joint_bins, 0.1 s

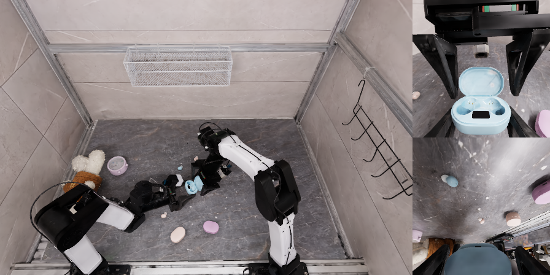R joints 32 115 95 -70 -29 96, 283 -31 124, -25 43 -86, -90 -44 4, 77. L joints -36 98 21 64 28 6, 270 7 112, 41 -89 -18, -91 -42 1, 58. Camera -122 -53 891, 64 -1 -77, -1 -100 0

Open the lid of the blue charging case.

128 128 129 128 128 128 208 128 128 128 128 128 128 142
